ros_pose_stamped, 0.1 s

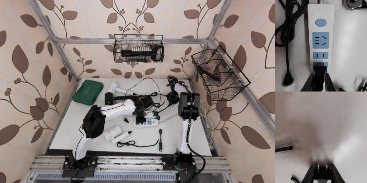R 452 -337 15, 5 -6 -100, -75 -66 0, 27. L 262 -81 75, 2 -16 -99, -100 -10 0, 18. Camera -121 -58 878, 63 1 -78, 1 -100 -1
right_pose: {position: {x: 0.4518, y: -0.3372, z: 0.0146}, orientation: {x: 0.909, y: -0.414, z: 0.033, w: 0.016}}
right_gripper: {position: 0.0270}
left_pose: {position: {x: 0.2625, y: -0.0808, z: 0.0746}, orientation: {x: 0.739, y: -0.669, z: 0.060, w: 0.052}}
left_gripper: {position: 0.0179}

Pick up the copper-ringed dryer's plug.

right_pose: {position: {x: 0.4565, y: -0.3379, z: 0.0360}, orientation: {x: 0.908, y: -0.414, z: 0.054, w: 0.007}}
right_gripper: {position: 0.0159}
left_pose: {position: {x: 0.2625, y: -0.0818, z: 0.0688}, orientation: {x: 0.739, y: -0.669, z: 0.056, w: 0.052}}
left_gripper: {position: 0.0000}
